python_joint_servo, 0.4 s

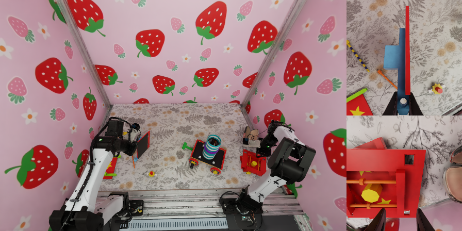R joints -32 101 72 -61 2 -98, 262 -476 69, 0 -1 -100, 90 -43 0, 40. L joints -3 62 60 -60 14 24, 252 256 190, 44 -26 -86, -50 -87 1, 14. Camera -132 66 863, 67 -2 -74, -2 -100 1
right.servo_j([-0.556, 1.762, 1.263, -1.066, 0.027, -1.708])
right.gripper.move(0.040)
left.servo_j([-0.048, 1.088, 1.052, -1.040, 0.236, 0.420])
left.gripper.move(0.014)

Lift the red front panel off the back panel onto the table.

right.servo_j([-0.563, 1.789, 1.194, -0.972, 0.019, -1.706])
right.gripper.move(0.041)
left.gripper.move(0.000)
